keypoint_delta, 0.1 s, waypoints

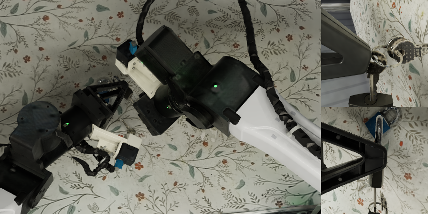R -9 622 100, -45 89 -1, 67 34 66, 1. L -57 631 134, 68 38 63, -27 93 -26, 32. Camera 760, 3 99 16, 100 -3 0

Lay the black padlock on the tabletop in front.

R500500500503501504497498498 L500501498511469506494528490
